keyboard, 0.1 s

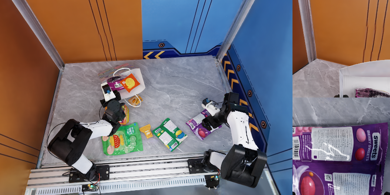R 347 864 362, -12 96 24, 85 -3 53, 91. L -221 738 496, -49 -5 87, 87 0 49, 3. Camera 954, 0 86 51, 100 1 0

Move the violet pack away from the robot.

L> x3
